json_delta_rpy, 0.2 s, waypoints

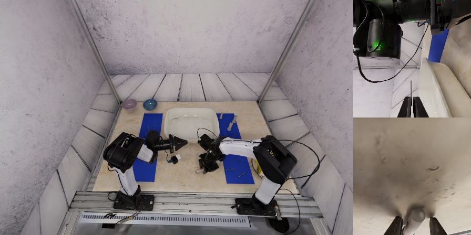R 178 -59 17, -18 28 -94, -87 -49 2, 29. L 283 48 138, 19 -98 -6, -4 5 -100, 2. Camera -157 50 862, 65 6 -76, 4 -100 -4

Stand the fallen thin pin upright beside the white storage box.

{"right": {"position": {"x": 2.2, "y": -0.7, "z": -2.0}, "rotation": {"roll": 0.1, "pitch": -0.5, "yaw": 0.6}, "grip": 0.25}, "left": {"position": {"x": -2.5, "y": 2.3, "z": 1.1}, "rotation": {"roll": -0.2, "pitch": -0.8, "yaw": -1.1}, "grip": 0.00}}
